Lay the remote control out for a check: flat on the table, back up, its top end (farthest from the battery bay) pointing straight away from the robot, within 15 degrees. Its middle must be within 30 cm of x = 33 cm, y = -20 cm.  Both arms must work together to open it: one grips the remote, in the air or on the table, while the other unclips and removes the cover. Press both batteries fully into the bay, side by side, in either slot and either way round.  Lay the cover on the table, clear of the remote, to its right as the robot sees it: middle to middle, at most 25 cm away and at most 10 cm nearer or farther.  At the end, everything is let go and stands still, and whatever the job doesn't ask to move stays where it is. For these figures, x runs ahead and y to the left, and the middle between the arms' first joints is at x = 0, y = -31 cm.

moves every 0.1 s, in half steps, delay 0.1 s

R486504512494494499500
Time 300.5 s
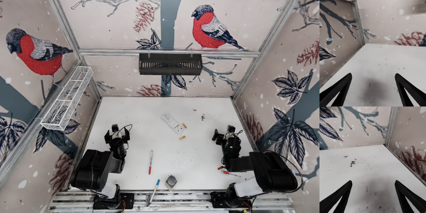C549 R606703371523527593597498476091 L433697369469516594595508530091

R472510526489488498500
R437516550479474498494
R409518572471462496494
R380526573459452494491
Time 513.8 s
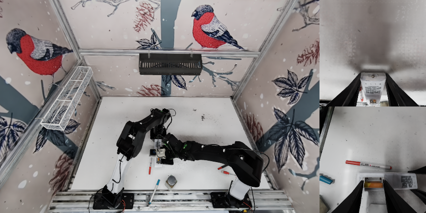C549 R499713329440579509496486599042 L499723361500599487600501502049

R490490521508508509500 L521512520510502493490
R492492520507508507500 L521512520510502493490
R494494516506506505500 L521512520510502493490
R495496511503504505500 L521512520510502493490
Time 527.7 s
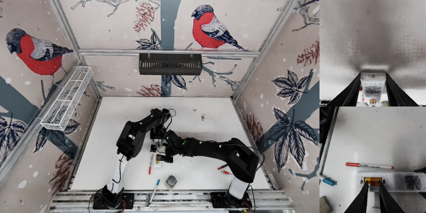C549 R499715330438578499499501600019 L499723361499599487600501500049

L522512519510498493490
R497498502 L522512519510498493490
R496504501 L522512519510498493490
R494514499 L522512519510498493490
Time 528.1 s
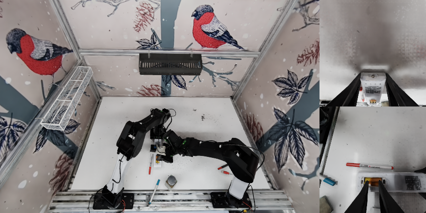C549 R498714330437578498499501600019 L499723361499599487600501500049

R497520499 L522512519510498493490
R498526501 L522512519510498493490
R498526501 L522512519510498493490
R500528500 L521512520510498493490
R502530499 L522512519510498493490
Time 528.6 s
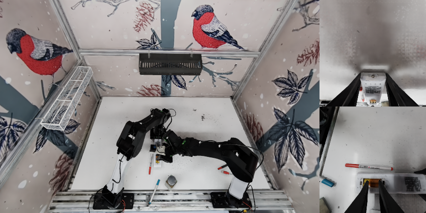C549 R498715331437578499499501600019 L499723361499599487600501500049

R503532498 L522512519510498493490
R504534495 L522512519510498493490
R505534494 L522512519510498493490
R507534493 L522512519510498493490
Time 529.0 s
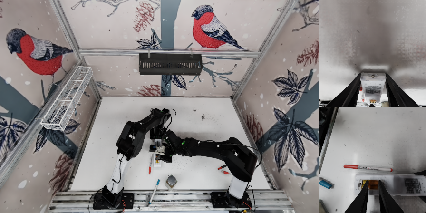C549 R497715331436577499499500600019 L499723361499599487600501500049

R507532493 L522512519510498493490
R507532493 L522512519510498493490
R509530492 L522512519510498493490
R509530492 L522512519510498493490
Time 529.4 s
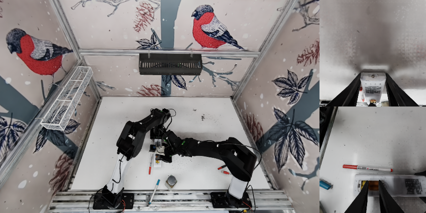C549 R497716331436577499499500600019 L499723361499599487600501500049

R509530492 L522512519510498493490
R509528492 L522512519510498493490
R508526494 L522512519510498493490
R505514497 L522512519510498493490
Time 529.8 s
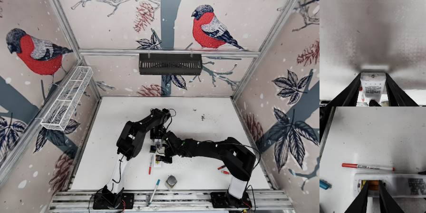C549 R497718331437577499499501600019 L499723361499599487600501500049

R505512497 L522512519510498493490
R505512497 L522512519510498493490
R505512497 L522512519510498493490
R505512497 L522512519510498493490
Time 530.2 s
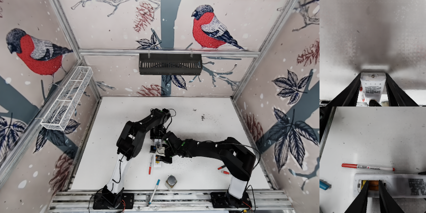C549 R497718331436577499499500600019 L499723361499599487600501500049

R505512497 L522512519510498493490
R505512497 L522512519510498493490
R505512497 L522512519510498493490
R505512497 L522512519510498493490
R505512497 L522512519510498493490
R505512497 L522512519510498493490
R503494498 L511504509510498493490
R502478499 L500496500510498493490
R509454499499500498508 L501496502510498493490
R516430499499502498508 L504496502508498494490
R533420499501502502523 L508494509507500495490
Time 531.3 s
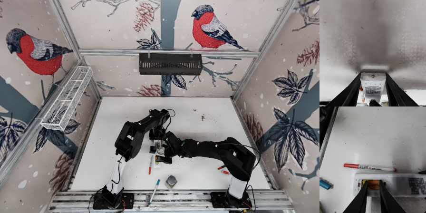C549 R497718329437577497498502600024 L498723360500599488600500501049

R545410498503502505518 L508494509507500495490
R552410501507502510528 L508494509507500495516
R558424492505502511519 L508492509507500495516
R553440485503500508521 L510490510507500495532
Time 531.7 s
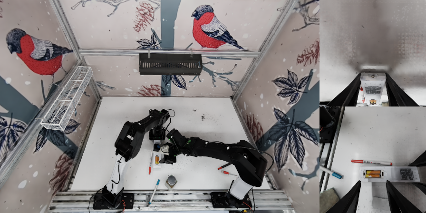C549 R503709329436577499500501600057 L497723360499599488600501501056

R543448485503498508511 L522488511508502490519
R524456493503498508506 L530476511512502482510
R514462495502498506500 L536464517516502477500
R506468498502498506500 L537442516523502470500
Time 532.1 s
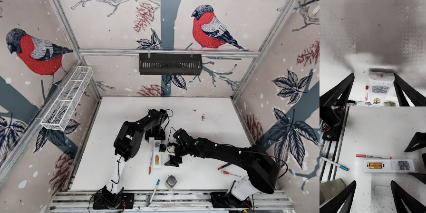C549 R509706327435576499500501600073 L494723359497599487600504503081

R504468499503498505500 L540424519526504463500
R503468501505498507500 L545422523526504463500
R503468501505500507500 L553408539534504457500
R501470502503500505500 L557400548537502455500
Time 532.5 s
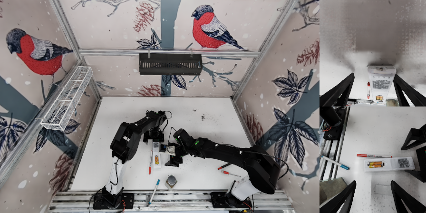C549 R510705327435576499499501600073 L492722355498599487600502502081

R501478502 L554398548539502454500
R501490502 L557400551539502454500
R498496504 L556412546535504459500
R496494505 L556416546534504462500
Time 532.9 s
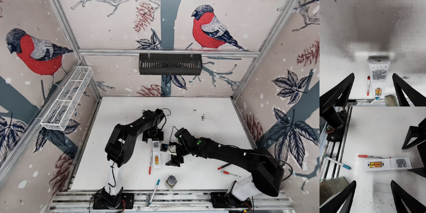C549 R511703326434575499499501600073 L492716356505600492600495503081

R493492505 L555418545534504462500
R493492505 L554414543534504462500
R493494505 L553410546536504461500
R497498502 L554408548536504461500
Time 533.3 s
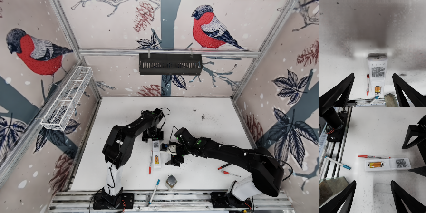C549 R510702327434575499499500600073 L493715356509599495600492503081

L553414546534504462500
L552420544531506464500
L552424544531506467500
L552426544529506468500
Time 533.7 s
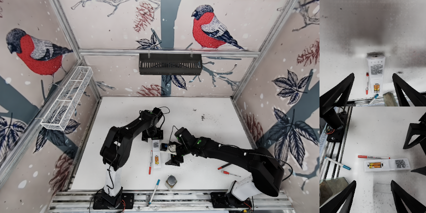C549 R510702327434575499499500600073 L493712356512599497599488503081

L552426544529504468500
L552426544530504470500
L548430542528504471500
L539442539526504477500
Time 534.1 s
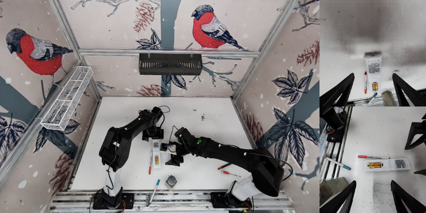C549 R510702327434575499499500600073 L495709357517599500599483502081

L530462530518502483500
L518484519509502492500
L508498509
L502504503
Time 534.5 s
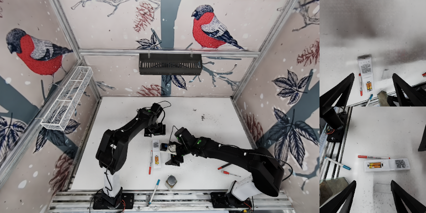C549 R510702327434575499499500600073 L499703361525596509597475499081

L500506500
L497508499
L497508499
L497508499
L499508498
L499506498
L497506499
L497506499
L497506499
L499504498
hold
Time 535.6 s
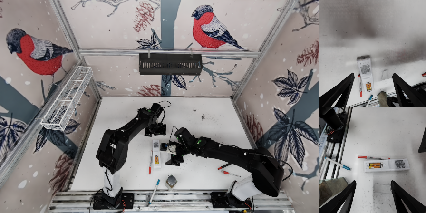C549 R510702327433575500499500600073 L499703362526596508597474499081

hold
hold
hold
hold
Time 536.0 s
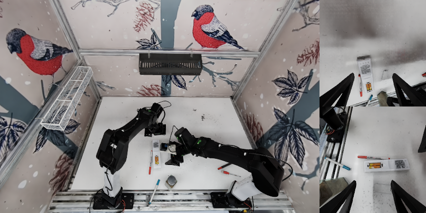C549 R510702327433575500499500600073 L499703362526596508597474499081

hold
hold
hold
hold
